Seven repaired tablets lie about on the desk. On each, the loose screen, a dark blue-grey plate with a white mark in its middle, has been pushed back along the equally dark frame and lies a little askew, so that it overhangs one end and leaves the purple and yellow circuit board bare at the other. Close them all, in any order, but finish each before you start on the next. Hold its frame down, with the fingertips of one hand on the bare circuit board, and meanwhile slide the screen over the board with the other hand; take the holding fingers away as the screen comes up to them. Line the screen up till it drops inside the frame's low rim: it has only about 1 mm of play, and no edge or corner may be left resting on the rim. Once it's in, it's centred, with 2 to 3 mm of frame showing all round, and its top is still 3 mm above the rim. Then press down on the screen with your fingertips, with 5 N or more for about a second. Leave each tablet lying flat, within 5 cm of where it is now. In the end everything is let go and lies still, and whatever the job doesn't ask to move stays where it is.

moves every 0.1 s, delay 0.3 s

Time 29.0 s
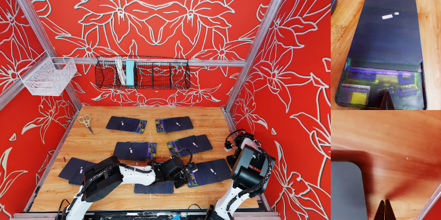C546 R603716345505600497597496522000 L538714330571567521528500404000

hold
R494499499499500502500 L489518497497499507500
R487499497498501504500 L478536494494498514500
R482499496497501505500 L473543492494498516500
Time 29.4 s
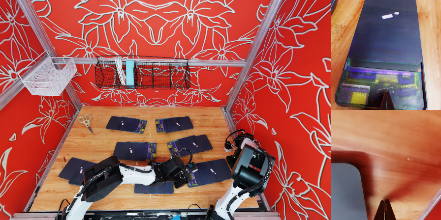C546 R603716345505600496598496522000 L538714330571567521528500404000

R478499496497500507500 L469551491493498518500
R478499495497500507500 L470549492494498517500
R478499494496500507500 L472548492494498516500
R478499494496500507500 L472548492494498516500
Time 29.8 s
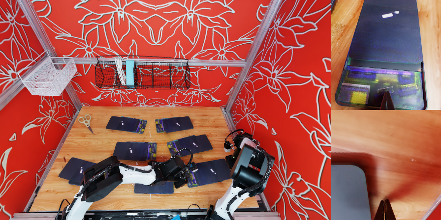C546 R601716345504600495598498521000 L537714330570568520528500404000

R478498493496500507500 L472548492494498516500
R477498493496500508500 L473547492494498515500
R477498492495500508500 L474546493495498515500
R477498492496500508500 L495500501500498502500
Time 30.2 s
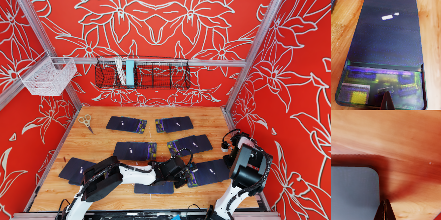C546 R597716344500600493598501521000 L537714330570568520528500404000

R478498493496500507500 L517455509505499489500
R480498493496500507500 L518442509505499487500
R481497493496500507500 L518431508505500486500
R480497492496499507500 L514429506505500486500
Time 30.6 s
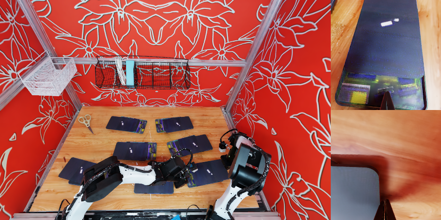C546 R593716343497599490598505520000 L537714330570568520528500404000

R480497492496499507500 L509427505504501487500
R479497492496499507500 L497439502504501488500
R479497492496500507500 L487454499503502489500
R480497492496499507500 L483459496504502488500
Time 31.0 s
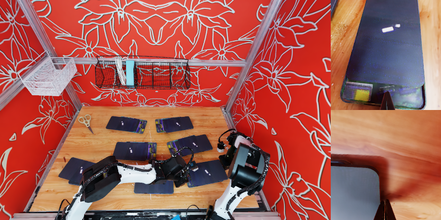C546 R590716343494599488598508520000 L537711331568570521529500404000

R482497492496499507500 L485459494505503486500
R499479502504499502500 L492471493504503489500
R516461513512499497500 L496485492503502492500
R520466511511502487500 L504483495503502491500
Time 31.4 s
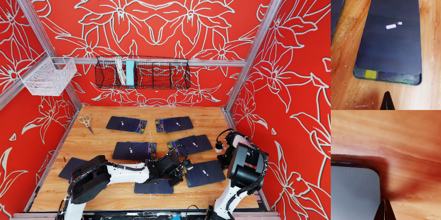C546 R587716342491599487597511521000 L526710329565573521531499405000

R520475506509505477500 L510477498503502490500
R514487498506506471500 L516468502505502487500
R512494496505508468500 L519465503505502487500
R511495499506507471500 L519465502505502487500
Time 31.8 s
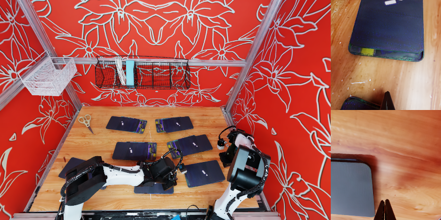C546 R591709345500600495598501519000 L520714327562576519531499405000

R512494502508506473500 L519465502505502487500
R508502502505504482500 L518466503505502487500
R505510500501502489500 L515470503504502489500
R503513497497501496500 L511478502503502491500
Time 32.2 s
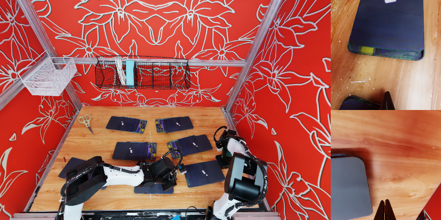C546 R590710342525597495596476516000 L521713327563575520531499405000

R501516493494500501500 L507489500501501495500
R500512493495499501500 L503497500
R500505495
hold
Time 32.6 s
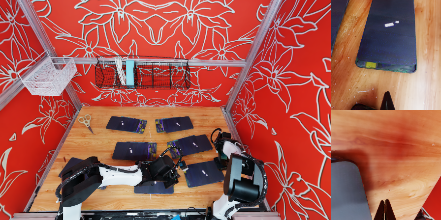C546 R591714341530595494594471516000 L524706328570568522530500405000

L500502499
L500502499
L500502500
L499502501
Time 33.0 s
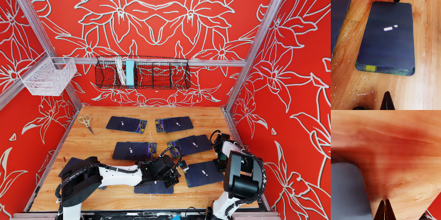C546 R590716340530595490595472517000 L525705328571567522530499405000

L499502501
L500502500
L500502500
hold
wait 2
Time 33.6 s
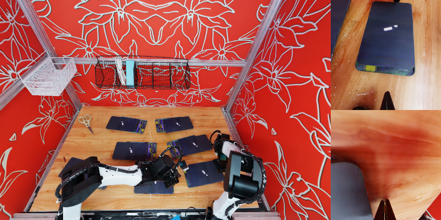C546 R590716339530595490594472518000 L525705328571567522530499405000

R498499497499501499500
R494499494498502499500
R493498493497502498500
R491498493497503498500
R489498493496503498500
R488498492496503498500 L499502500
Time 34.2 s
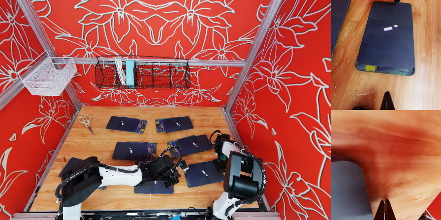C546 R590716339530595490594472518000 L525705328571567521530499405000

R486498492496503499500 L499502500
R485498492497503499500 L499502499
R484499492497503500500 L499502499
R483499493497502500500 L499502500
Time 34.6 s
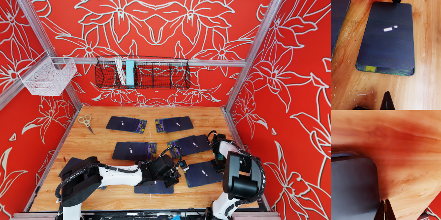C546 R587715338532594488594470518000 L525705328571567521530499405000

R485500492496501501500 L499502500
R485501492495499503500
R500482505503499504500
R513463517510498504500
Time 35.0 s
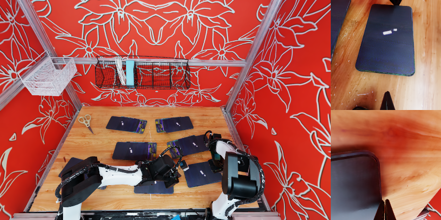C546 R584714338536593488593467518000 L525705328571567521530499405000

R497469516515497511500 L499502500
R480484512517497517500
R451496506524491525500
R434500507532487530500
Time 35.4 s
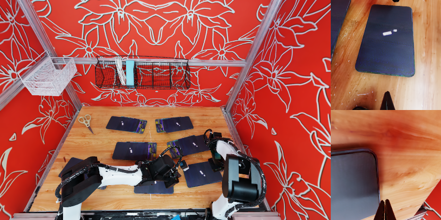C546 R586707341534594496593467515000 L525705328571567521530499405000

R431495505538488531500
R435490508541491531500
R452496508531494524500
R466502507521496517500
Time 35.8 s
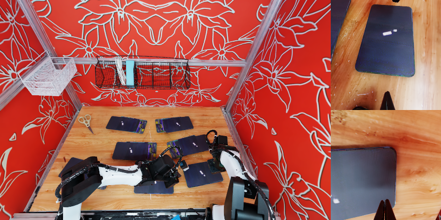C546 R574707338515598517597483516000 L525705328571567521530499405000

R480510508508498511500
R489516506500499507500
R493513507499500505500
R494510507500500505500
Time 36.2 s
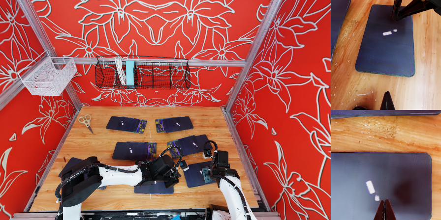C546 R562709335495590542598497519000 L525705328571567521530499405000

R495508497497501504500
R495509488493501503500
R496514480489502502500
R497520474485502500500
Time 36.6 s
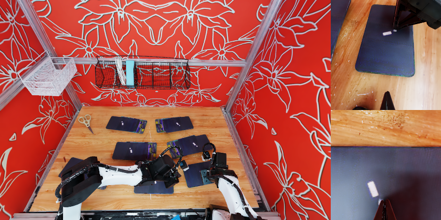C546 R561714334493592539598500519000 L525705328571567521530499405000

R496525467482502500500
R495530460478501501500
R495527463481501502500
R495527464481501502500
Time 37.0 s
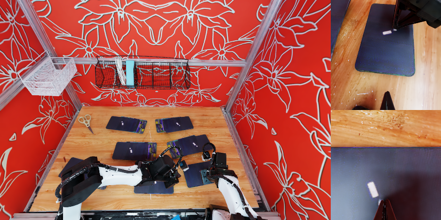C546 R561714334494592539598499519000 L525705328571568521530499405000

R495527464481501502500
R495526464481501502500
R495527464481501502500
R495526464481501502500
R495527464481501502500
R495526464481501502500
R495526466482501502500
R495526467483501503500
R494495497499500503500
R493464526516499504500
R494461517512498504500
R496461507507498504500
R498481493499499503500
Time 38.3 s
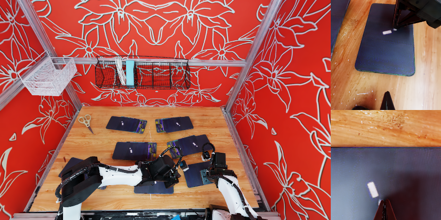C546 R561714334494592539598499519000 L525705328570568521530499405000

R499504481491500502500
R499510484492500502500
R499507491495500502500
R499504497497500502500
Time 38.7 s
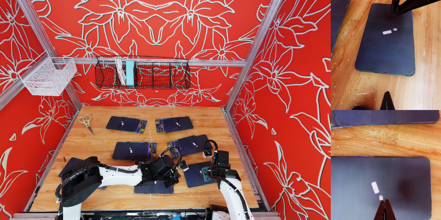C546 R561705335494589544598498519000 L525705328570568521530499405000

hold
hold
R499500502
R499499502
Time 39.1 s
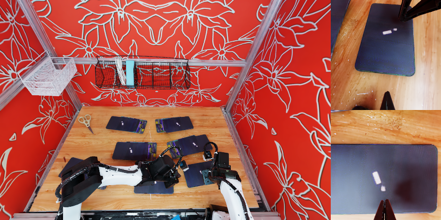C546 R561707331493592539598499519000 L525705328570568521530499405000

R498498503
R498497503
R498497503
R499497503
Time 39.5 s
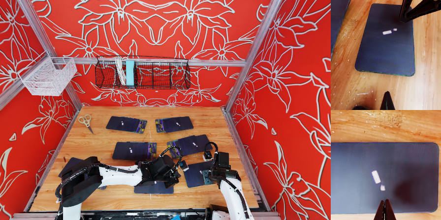C546 R561708331493592538598500519000 L525705328570568521530499405000

R500497503
R500497503
R500497503
R501497503
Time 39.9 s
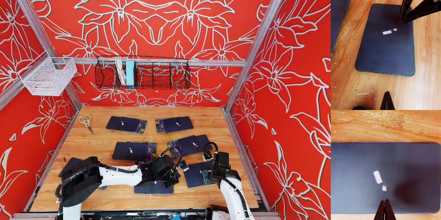C546 R560708331492592538598501519000 L525705328570568521530499405000

R501498502
hold
hold
hold
R502489508500501498500 L504492510501499498500
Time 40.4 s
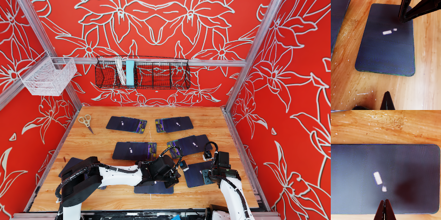C546 R560708331492592538598501519000 L525705328570568521530499405000

R504478514500502496500 L508484519502498495500
R501481523491501494540 L504483536502494496500
R497493525482500492540 L501481552502491496500
R492505525471497491540 L494483568502487497500
R492511523465497490540 L488489574501484499500
R492506525466496489540 L484494574500483501500
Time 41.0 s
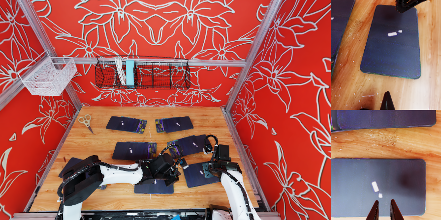C546 R561700339494592539598498520026 L525704333571567524533499406000

R492500527468495489530 L483496574499482501500
R493501522473496491514 L487494562500485500500
R494504517477496492506 L490492552500488498500
R497513510486498494500 L493504531500492498500
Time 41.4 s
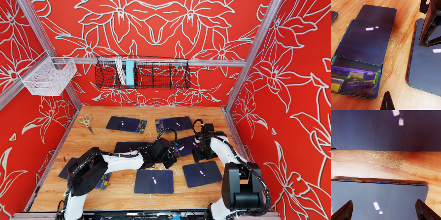C546 R555702357499600507596499528090 L521702360566565539550500414000

R498520510493499495500 L496517518501496498500
R500531491492499495500 L497524507500498499500
R502536479489500495500 L496527502499499500500
R502532472488500497500 L498523496498501501500
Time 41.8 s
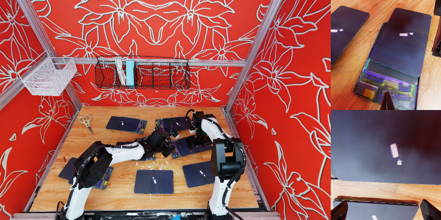C546 R553704368503600497595499531095 L517703372562564545559501419000

R503526469486500499500 L502516492498503501500
R503516476489499499500 L503507494499503500500
R502510481491499499500 L504502496
R501509481492499498500 L502500498
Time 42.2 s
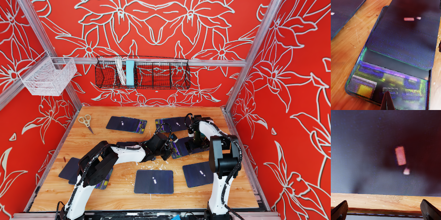C546 R553712366504599491595499532095 L516714371560567544559500419000

R501509481492499498500 L502500498
R501509481492499498500 L502500498
R502509481492499498500 L502500498
R502507484493500498500 L502500498
R502504488494500499500 L501500498
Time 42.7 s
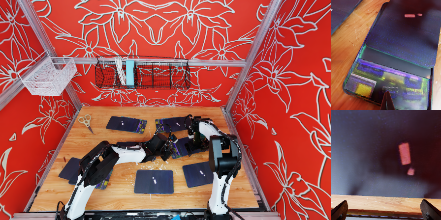C546 R553713365504599490595500532095 L516714371560567544559500419000

R502502492496500499500 L501500499
R501500495
R501500497
hold
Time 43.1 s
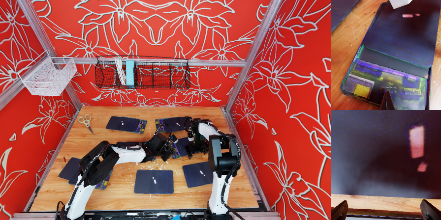C546 R553715362504599484595501532095 L516714371561567543558500418000

hold
hold
hold
R498501506503500501500 L497507497498500503500
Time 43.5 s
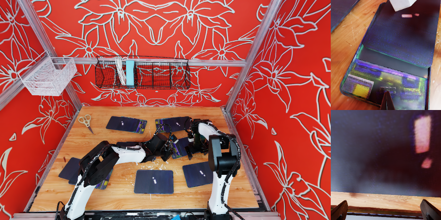C546 R553715361505598483595501532095 L516714371561567543558499418000

R495501511505500503500 L493514494496500505500
R493502515507500504500 L492516493495500506500
R491502519509500504500 L491518493495499506500
R490501520509499504500 L490521492494499507500
R489501520509499505500 L489523491494499508500
R488500520509499505500 L487526490493499508500
R487500521510499505500 L486528489492499509500
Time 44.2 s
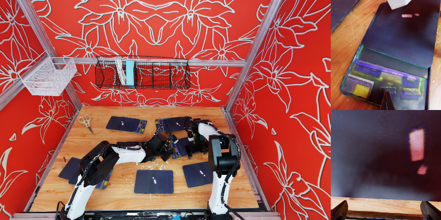C546 R553716363504599487595500532095 L516714371561567543558500418000

R486500520509502505500 L485530488492499510500
R486499519509504504500 L485532487491499510500
R489499513506506504500 L487528489493499509500
R490499510505506503500 L489525491494499507500
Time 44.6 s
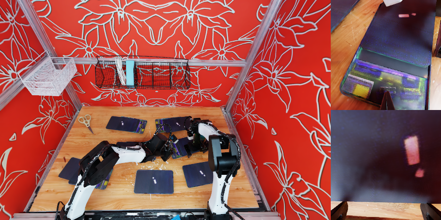C546 R552716366502600491595501532095 L516714371561567543558500418000

R500497495498505498500 L491522493495500506500
R509496480491503494500 L493518495496500504500
R510484483496501495462 L494517495497499504500
R509473489501500497462 L495516495497500504500
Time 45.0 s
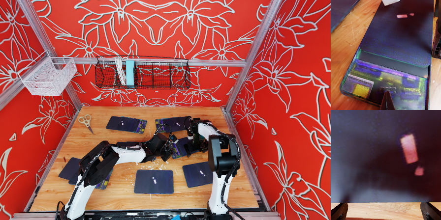C546 R552716365502600491596500529095 L516714371561567543558500418000

R515459508508498499479 L495514495497500504500
R522446523512495500500 L495513496497499503500
R542461536509494501500 L495512497497499503500
R558482541505493501500 L496510497498499503500
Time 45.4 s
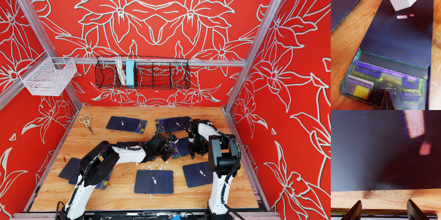C546 R554713360506599485596499529058 L517714371562566543557500418000

R567497545504492504500 L496509498498499502500
R567505548504491507500 L497507498
R558499556510490507500 L498506499
R550490562515491506500 L498504499499499501500
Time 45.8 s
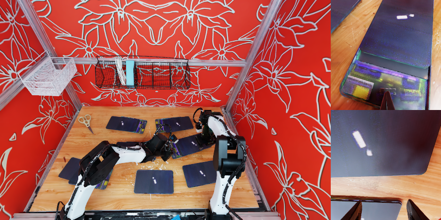C546 R567704371505600493595498530058 L517714371562566543557500418000

R532492558517492504500 L499503499
R518498554518493502500 L499502500
R501515529510495503500 L500500501500500500500
R494525514504496503500 L500499501
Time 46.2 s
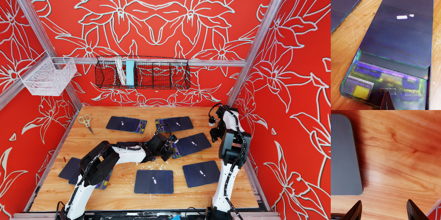C546 R591707390501600501594498534058 L517714371562566543557500418000

R492522505501498502500 L499500500
R492518500498500501500 L499500499499500501500
R493509504
R495502508
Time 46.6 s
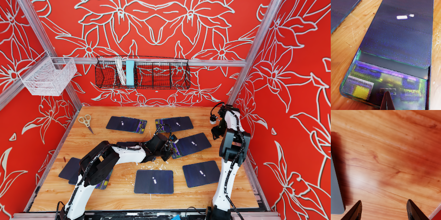C546 R592712393499600503593500536058 L517714371562566543557500418000

R497499508503500500500
R499499508504500500500
R499499508504500500500
R499499508504500500500
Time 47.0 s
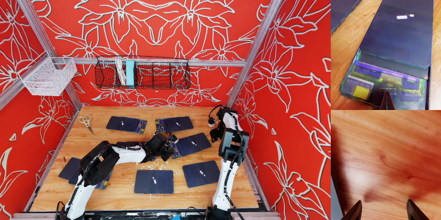C546 R590716391498600500593502537058 L517714371562566543557500418000

R499497508503500500500
R498497506
R498497505
R498497505
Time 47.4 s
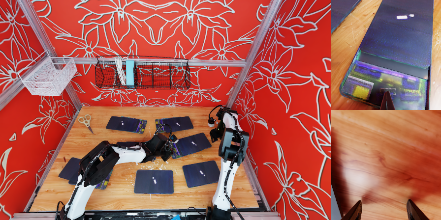C546 R590716392499600501593501537058 L517714371562566543557500418000

R499497504
R500498503
R500499502
hold
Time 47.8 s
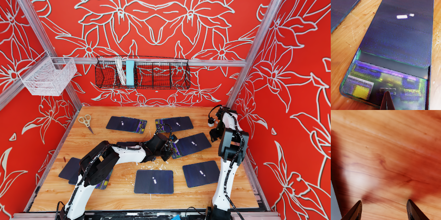C546 R590716393499600501593501537058 L517714371561567543557500418000

hold
hold
hold
hold
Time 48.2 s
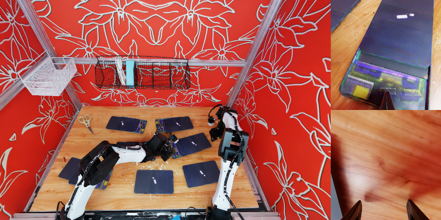C546 R590715393498600503593501537058 L517714371561567543557500418000

R497501495497501499500 L491518492495499506500
R493501492495502497500 L482536485491499512500
R490501490494502497500 L477545482489498514500
R488501489493501496500 L473553480488498516500
R488501487492501496500 L475551481489498515500
R488500486492501496500 L476549482490498515500
R489500486492502494500 L476549481490498515500
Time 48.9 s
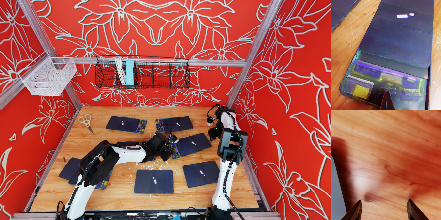C546 R587716393499600501593500536058 L517714371561567542557499418000

R490500485492502493500 L476549481489499515500
R489499485491502489500 L477549482490499514500
R488498485491502486500 L478548482490499514500
R488497485492502485500 L496502497499499503500
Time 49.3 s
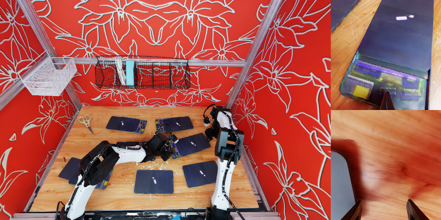C546 R583716392503600497593499536058 L517714371561567542557499418000

R490497486493501487500 L513455511508499492500
R494496487494502488500 L514443511508500490500
R498496486494502488500 L515431511509500489500
R498495485494503488500 L509431508509500490500
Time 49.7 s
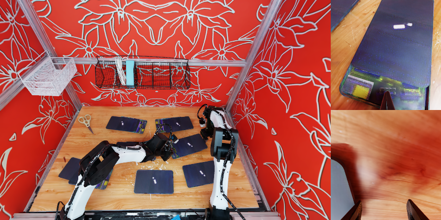C546 R576715391514599492593490536058 L517714371561568542557499418000

R495494485494503487500 L504438504507500492500
R493494485495502487500 L491460497505500495500
R492493486495502486500 L481479492503500497500
R493493486495502487500 L477484487504501496500
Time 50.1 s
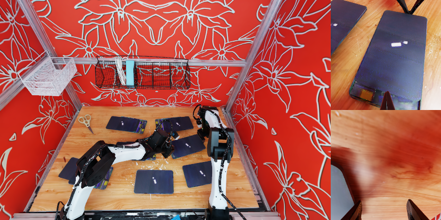C546 R573714390523597490592482535058 L518703372563565544557500418000

R493493486496502487500 L478481487505502495500
R493494487496501491500 L482492490504500496500
R492496488496501494500 L486505493502499498500
R492497487495500497500 L494503498503498498500
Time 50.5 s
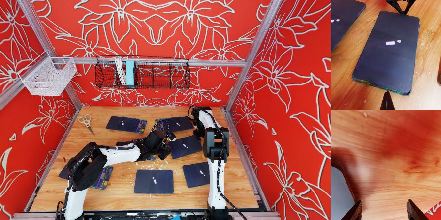C546 R569713388531594488590474534058 L512704366561568541556499417000

R491498486494499498500 L499497502503498497500
R501488498499498500500 L504488507505499495500
R510477510503497502500 L505486508506499495500
R489474518514496511460 L505486508506499495500
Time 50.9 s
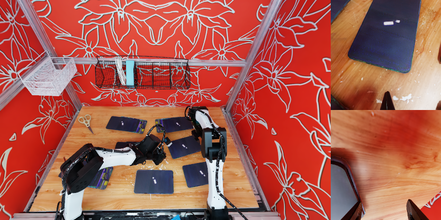C546 R568712388537592488589469533057 L506709361559572538556498417000

R468476522523494518460 L505486508505498495500
R446477510534494528461 L504488507505498495500
R431467509545495536482 L503490506504499496500
R424464501548494538495 L502492504503499497500
